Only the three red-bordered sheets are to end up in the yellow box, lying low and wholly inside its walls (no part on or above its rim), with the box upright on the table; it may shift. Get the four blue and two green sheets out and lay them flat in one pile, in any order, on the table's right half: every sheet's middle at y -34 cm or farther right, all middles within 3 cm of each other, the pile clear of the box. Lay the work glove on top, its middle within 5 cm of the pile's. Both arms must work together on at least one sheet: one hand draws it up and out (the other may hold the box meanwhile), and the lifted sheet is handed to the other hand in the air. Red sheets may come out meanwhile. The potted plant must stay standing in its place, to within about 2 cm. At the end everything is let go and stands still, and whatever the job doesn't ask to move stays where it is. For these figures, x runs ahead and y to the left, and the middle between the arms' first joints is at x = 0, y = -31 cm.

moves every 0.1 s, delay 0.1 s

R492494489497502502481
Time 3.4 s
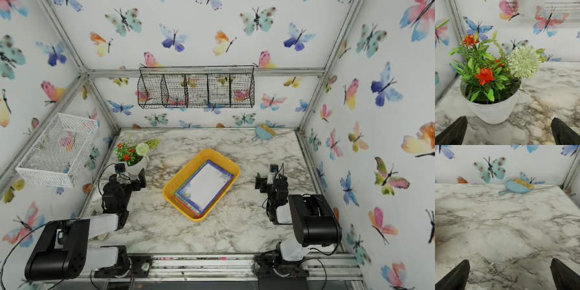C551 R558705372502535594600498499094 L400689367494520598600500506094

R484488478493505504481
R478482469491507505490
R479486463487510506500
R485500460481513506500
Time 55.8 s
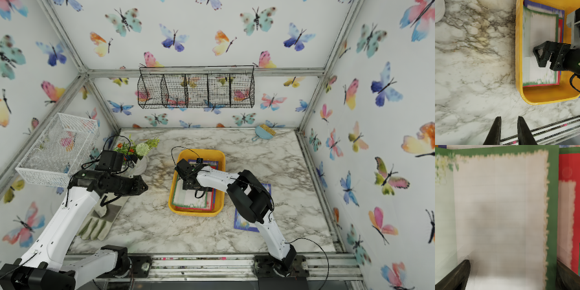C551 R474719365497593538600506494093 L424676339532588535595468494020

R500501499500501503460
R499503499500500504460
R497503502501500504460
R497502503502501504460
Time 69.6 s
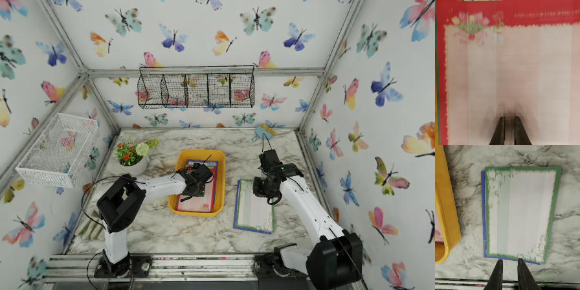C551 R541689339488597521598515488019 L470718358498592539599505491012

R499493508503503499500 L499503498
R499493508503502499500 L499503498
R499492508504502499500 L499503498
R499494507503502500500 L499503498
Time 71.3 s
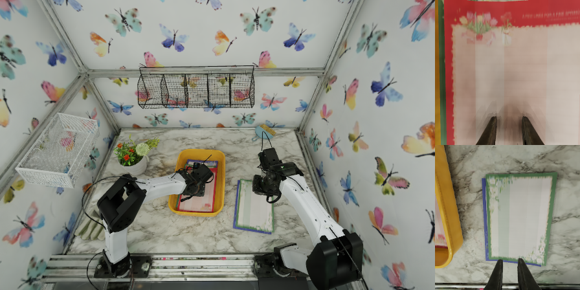C551 R541687341489596524598514486019 L470718358498591541600506492040

L511504493497502500540
L509504492496502500533
L509504491496502500514
L508504490496502500500
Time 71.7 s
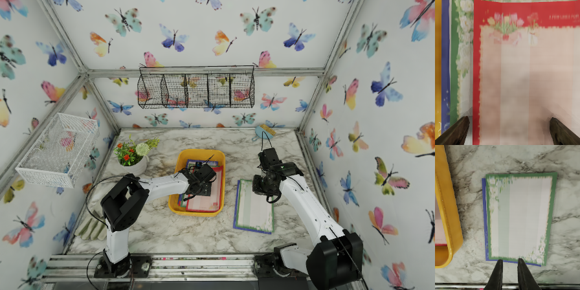C551 R541687341489596524598514486019 L473718359498591542600505493091

L507504490496502501500
L504504490495502499500
L502504491495502496500
L501503491495502494500
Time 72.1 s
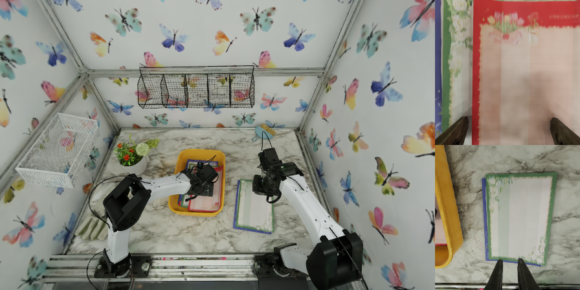C551 R541687341489596524598514486019 L475718359499591542600504493091

L500503491495502493500
L499502490495502492500
L498501490495502491500
L498501491495503493500
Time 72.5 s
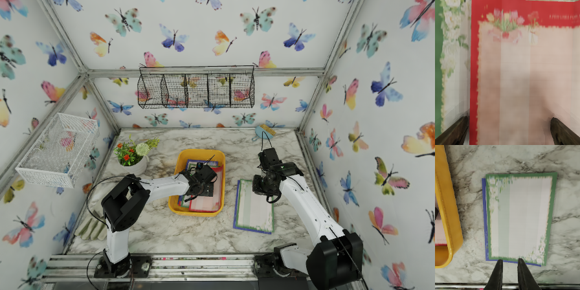C551 R541687341489596524598514486019 L476719359505591542600498493091

L498500491495503496500
L499499491495503497500
L499499491495502498500
L499499491495503498500
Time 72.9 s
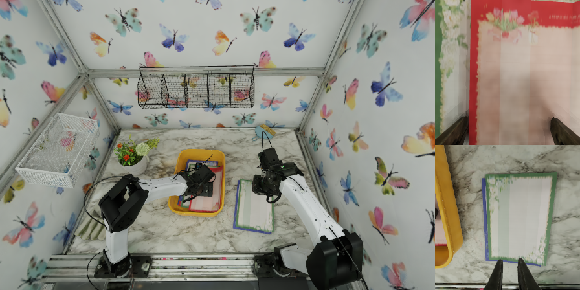C551 R541687341489596524598514486019 L476719359508591541600495493091

L499500492495502498500
L499500492496501499500
L499500494
L499500496
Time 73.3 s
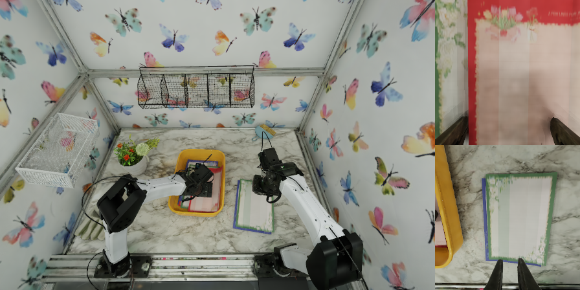C551 R541687341489596524598514486019 L475719357510592538599493490091

hold
hold
hold
hold
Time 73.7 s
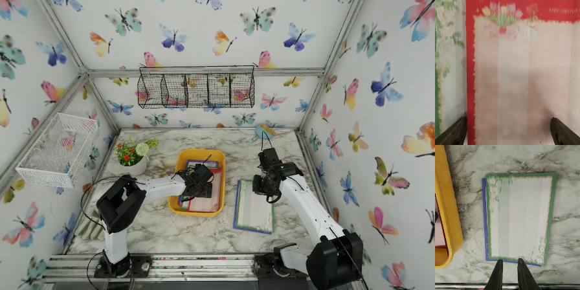C551 R541687341489596524598514486019 L475719356510592537599493490091

L500500501500500498460
L500500501500500496460
L500500502501500496460
L501500504502500496460
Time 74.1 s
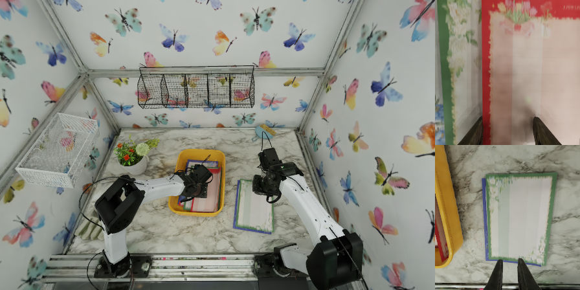C551 R541687341489596524598514486019 L474719356512593536599491491049

L501498504502500496460
L499495505502501497474
L494498503500501499488
L488502502
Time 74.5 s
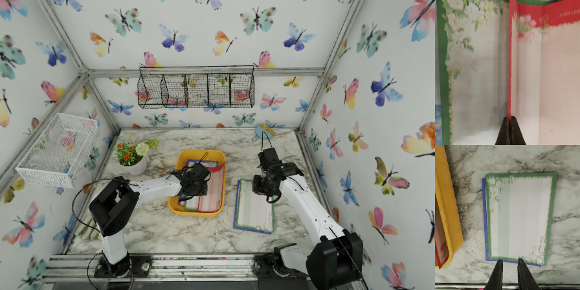C551 R541687341489596524598514486019 L477715356520591537598482491003

L486500502499500502500
L485496502500500501500
L480482503500500495500
L478469505500500489498
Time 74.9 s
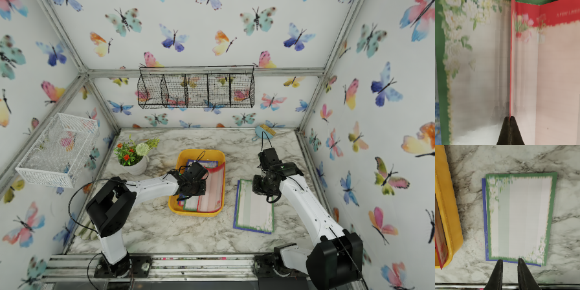C551 R541687341489596524598514486019 L475715355524591534597478492002

L482467507502500489499
L490455512505501485500
L497446514508503482500
L499447516509503483500
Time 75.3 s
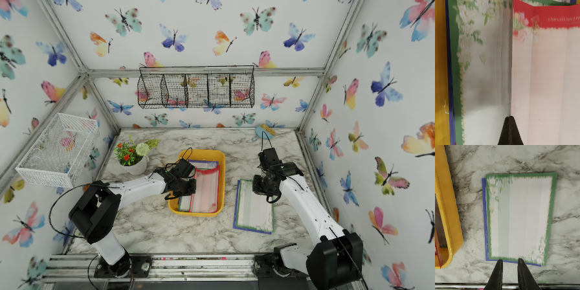C551 R541687341489596524598514486019 L467710353531591527595469497001

L497443515510502485500
L497442514510502487500
L495438513510502487500
L498446515511502490500
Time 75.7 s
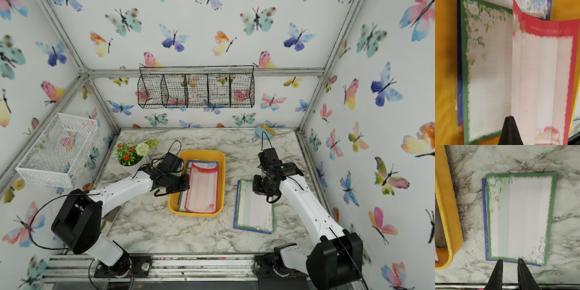C551 R541687341489596524598514486019 L463699352542587526590456499001

L499441515512503490500
L498438515512503490500
L494431515512502488500
L497440515513502490500
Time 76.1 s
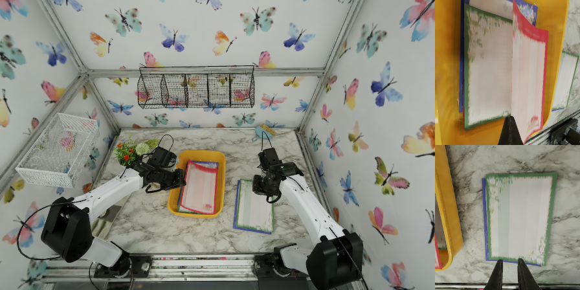C551 R541687341489596524598514486019 L460689352550583524586449500001

L494441512513502490500
L491441509512502490500
L485435510512501489500
L490442512514501491500
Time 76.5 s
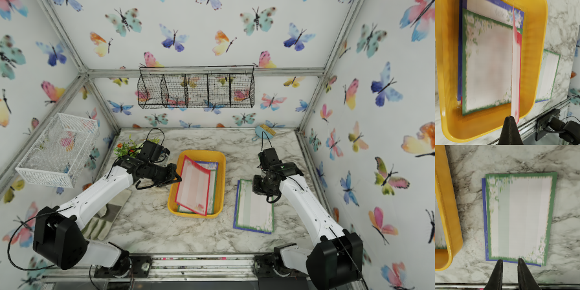C551 R541687341489596524598514486019 L456679351557579523581441502001

R486501504501500499500 L485449505515501497500
R473502509502499497500 L477457498515502502500
R462502513503499497500 L467456495516500506500
R462499519506501497500 L462459494518500508500
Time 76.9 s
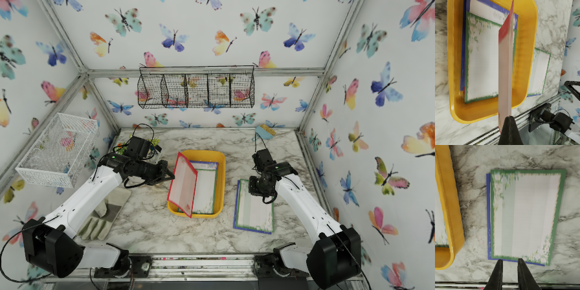C551 R535689340490597522599512489019 L450671348559577523579439503001

R463494524508503497500 L460465491518501510500
R463492525509504497500 L457474490517501512500
R474492521508504498500 L468479497516501511500
R475493520508504498500 L467482497515501512500
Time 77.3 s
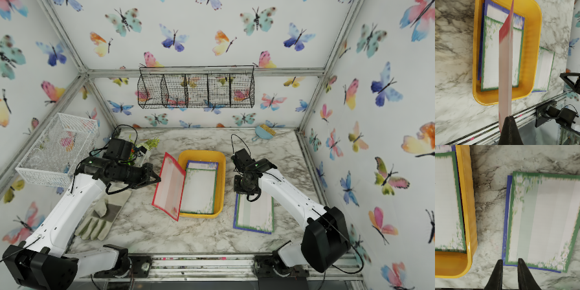C551 R523691344493597524599509492019 L439665341555579528582443501001

R472494520507504497500 L464483495515501514500
R464494523508503497500 L456483492515499515500
R472495518507502498500 L466483496515500513500
R474495518507503498500 L465485494514501514500
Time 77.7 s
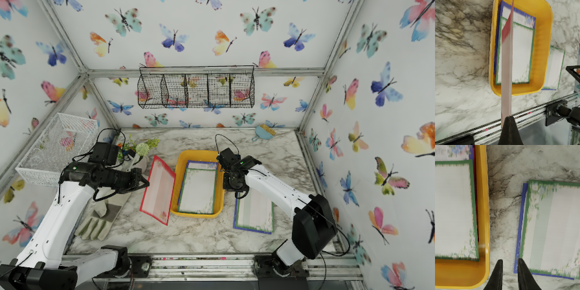C551 R513691347496596527600506493019 L430664336548582531586449501001

R472493518507503498500 L462486494514502515500
R467494520507502497500 L457486493514501516500
R472496515506501497500 L465486494514502515500
R479496514505502497500 L478487500513503513500
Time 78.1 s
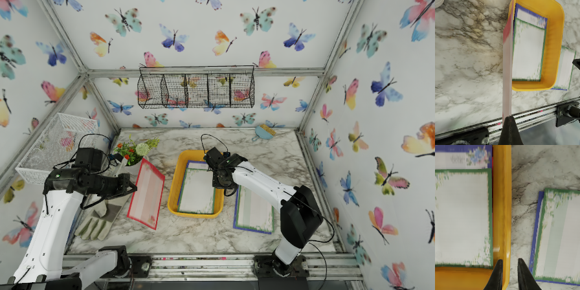C551 R503692351498595530600504494019 L420663331542584534589455502001

R483495513505503497500 L486488506511504511500
R483494513505502498500 L489488510511503509500
R485496510504502498500 L489488512511502508500
R488496508504502497500 L489487513511501508500
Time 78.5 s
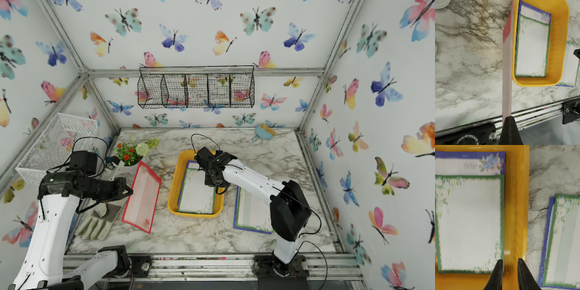C551 R498692354499595532600503493019 L418663328540585533591458499001

R490496508503502497500 L489487514511500508500
R491496507503501497500 L491487513511500507500
R493496507503501498500 L493488512510500505500
R493497506503501498500 L496492507507500503500
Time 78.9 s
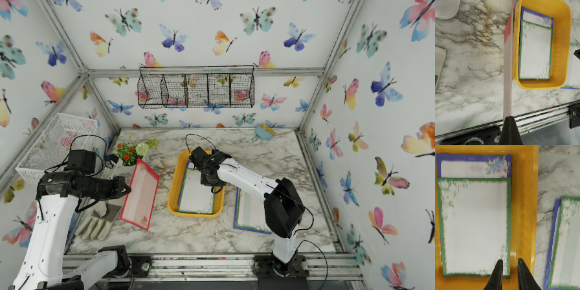C551 R494692356501594533600502493019 L417661330536585538593463496001

R493496506503501498500 L498495504504500501500
R494496506503501498500 L500498502
R497496505503501498500
R499496505503501498500
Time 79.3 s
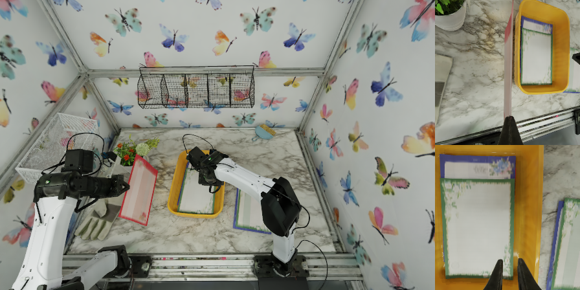C551 R492692356501594534600501494019 L416660332534584542594465494001

R500496504502501498500
R499496504
R499496504
R499497503
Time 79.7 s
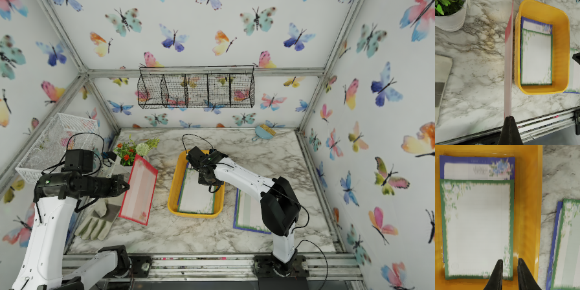C551 R492692357502594534600501493019 L416660332534584542594465494001

R500499502
hold
hold
hold
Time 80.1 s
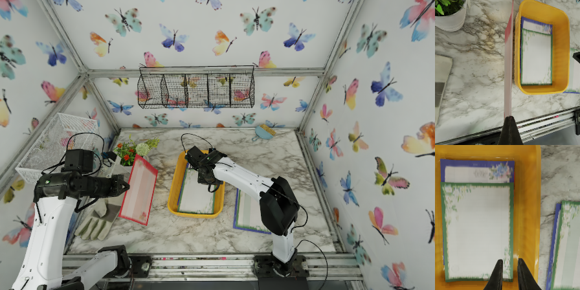C551 R492691357503593536600499493019 L416660332534584542594465494001

hold
hold
R489509501500500499490
R478520502500500498490
R469529502500500496494
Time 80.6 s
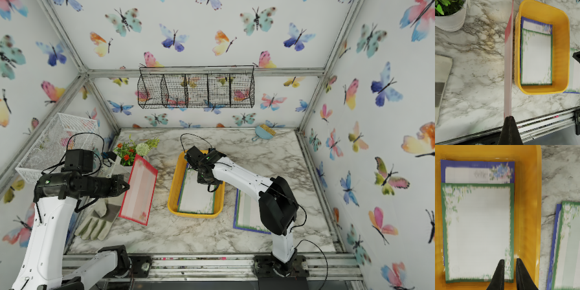C551 R490692358504593536600499493013 L416660332534584542594465494001

R476524501500501497500
R479524503501501498500
R481524505502502499500
R479527506502502499500
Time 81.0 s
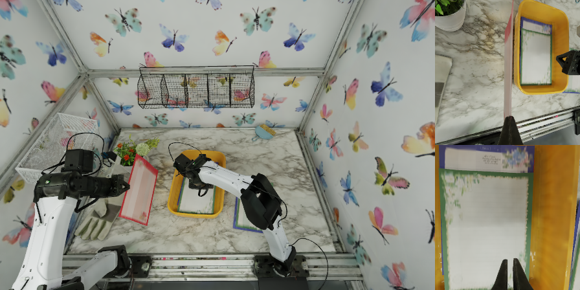C551 R482702357508594534600493494009 L416659332534584542593465494001

R485532504
R491530502
R497525503
R500523503
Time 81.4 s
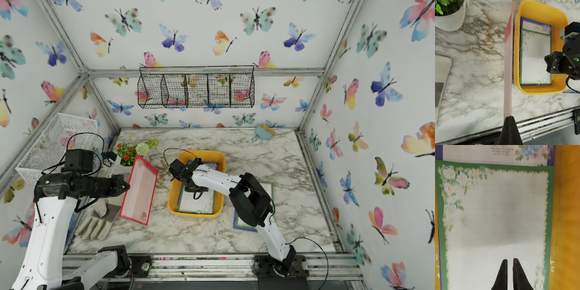C551 R477710358510593534599492493009 L416659332534584542593465494001

R501520501
R502518501
R503516500
R503516500
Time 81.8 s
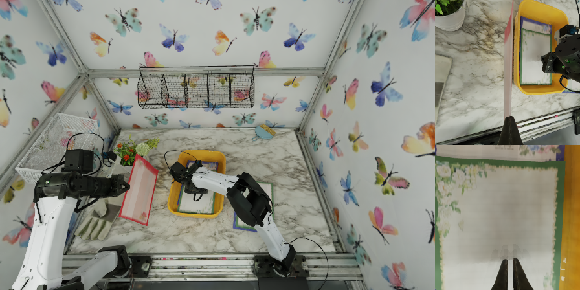C551 R477715359509593535600494493009 L416659332534584542593465494001

R504517499
R504516499
R504516499
R504516499
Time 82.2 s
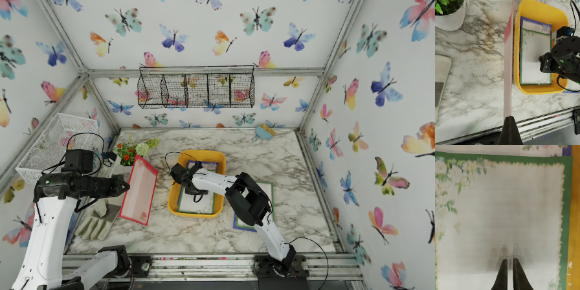C551 R476718359508593536600494493009 L416659331534584542593465494001

R504515499
R505512499
R505509499
R505508499
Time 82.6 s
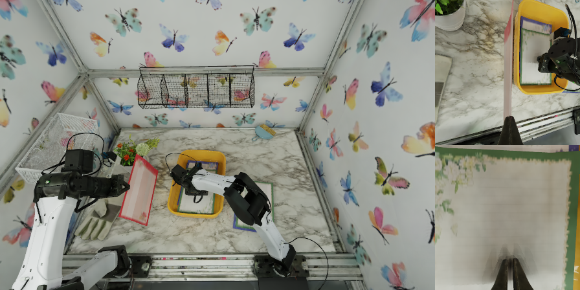C551 R476720359508593536600494493009 L416659331534584542593465494001

R505508498
R506508498
R505506498
R504506498
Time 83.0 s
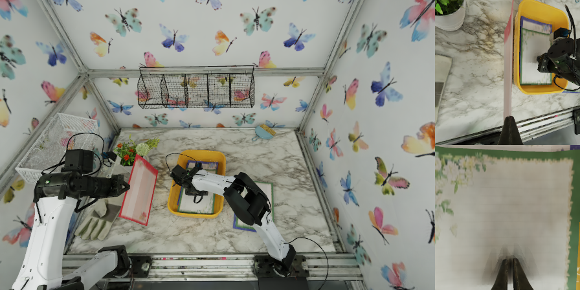C551 R476720359508593537600494492009 L416659331534584542593465494001

R504506496
R504506496
R503505495
R502505495
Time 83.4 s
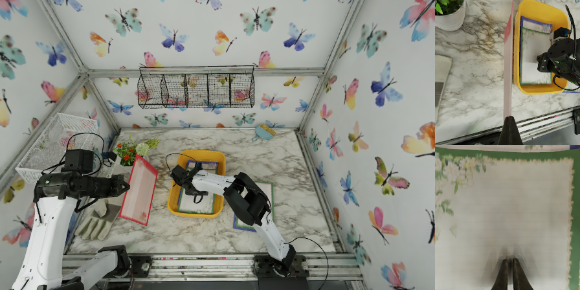C551 R476720360508592538600494492009 L416659331534584542593465494001

R502505495
R502505495
R502505495
R502505495
R502505495
R500504497498500499540
R499503498498500499540
